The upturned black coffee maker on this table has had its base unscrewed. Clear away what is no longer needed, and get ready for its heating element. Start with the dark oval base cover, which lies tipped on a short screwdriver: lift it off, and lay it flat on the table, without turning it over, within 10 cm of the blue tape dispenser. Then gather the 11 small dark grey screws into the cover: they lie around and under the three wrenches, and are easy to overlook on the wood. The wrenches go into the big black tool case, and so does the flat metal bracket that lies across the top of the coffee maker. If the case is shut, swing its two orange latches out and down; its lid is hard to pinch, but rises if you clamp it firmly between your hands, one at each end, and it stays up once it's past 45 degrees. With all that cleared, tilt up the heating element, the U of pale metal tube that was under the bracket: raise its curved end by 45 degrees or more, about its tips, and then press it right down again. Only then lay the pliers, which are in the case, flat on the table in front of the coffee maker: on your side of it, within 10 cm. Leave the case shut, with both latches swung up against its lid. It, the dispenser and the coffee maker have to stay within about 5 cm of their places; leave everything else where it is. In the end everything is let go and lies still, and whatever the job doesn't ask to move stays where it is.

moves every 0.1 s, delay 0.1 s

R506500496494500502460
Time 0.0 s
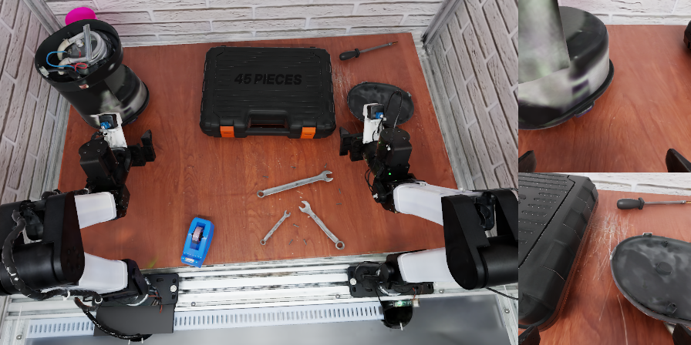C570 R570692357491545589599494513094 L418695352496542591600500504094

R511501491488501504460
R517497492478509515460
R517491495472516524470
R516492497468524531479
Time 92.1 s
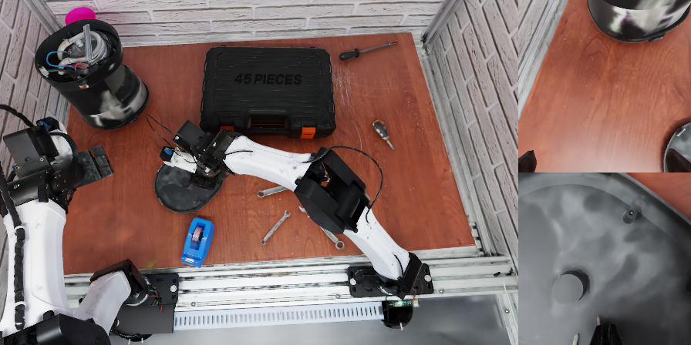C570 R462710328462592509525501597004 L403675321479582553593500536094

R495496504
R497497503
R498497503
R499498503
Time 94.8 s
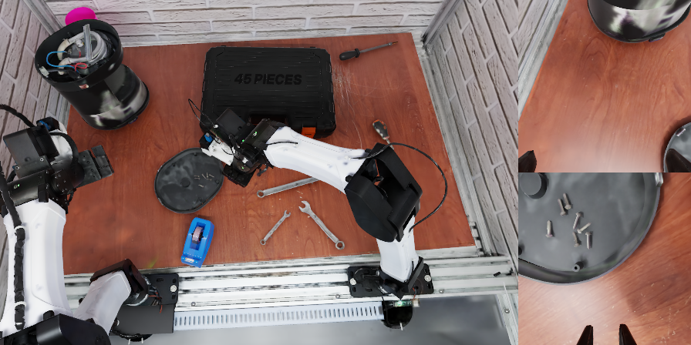C570 R490701325471595506550510586018 L403675321479582553593500536094

R591494483488536487500
R592493484491537487500
R593493483492537486500
R593495482494535486500
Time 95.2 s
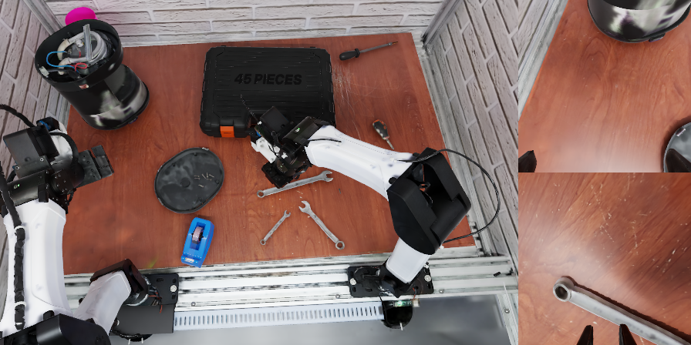C570 R518700323484599502579512561018 L403675321479582553593500536094

R593496482495533486500
R589500484497528488500
R585503485498524489500
R560513486498515492500
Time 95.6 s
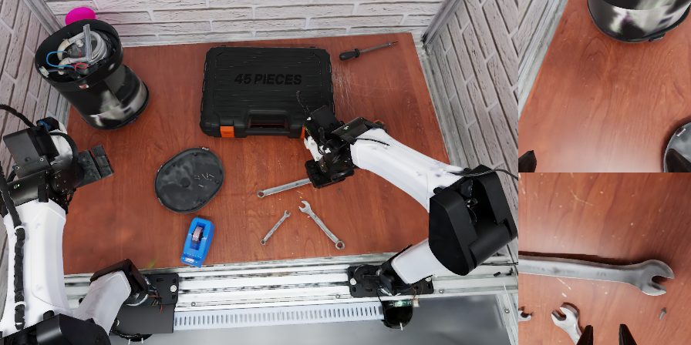C570 R545700321494600501596505529018 L403675321479582553593500536094

R538522486498506494500
R516517490499500496500
R508509495501498498500
R504502499501497498500
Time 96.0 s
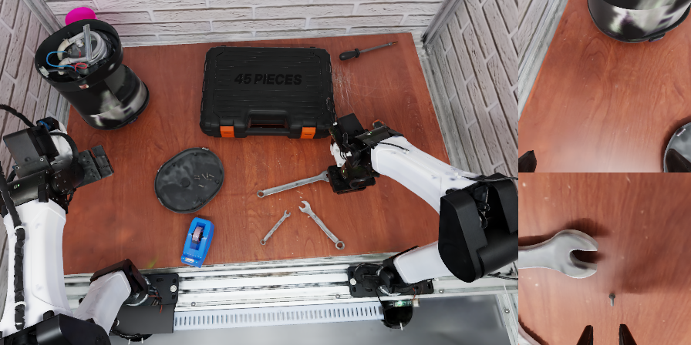C570 R557705318499600498598502518018 L403675321479582553593500536094

R505502497500497498500
R505502495499498498500
R506502495499498498500
R506502495499498498500
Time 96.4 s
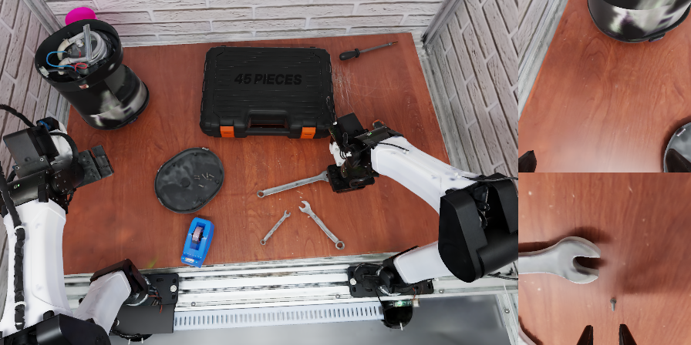C570 R557705318498600500598502519018 L403675321479582553593500536094

R505501496
R503499498
R501498499
hold
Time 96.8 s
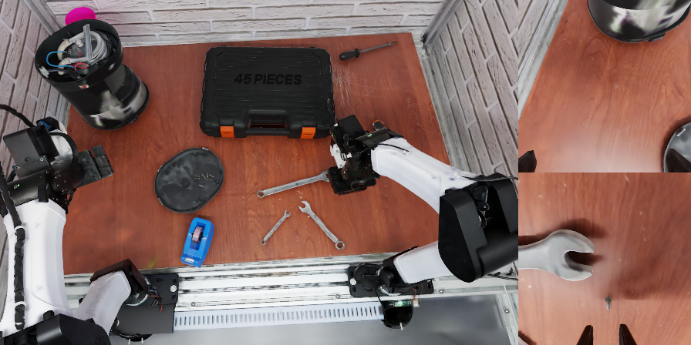C570 R558706318500600499598501520018 L403675321479582553593500536094

hold
hold
hold
hold
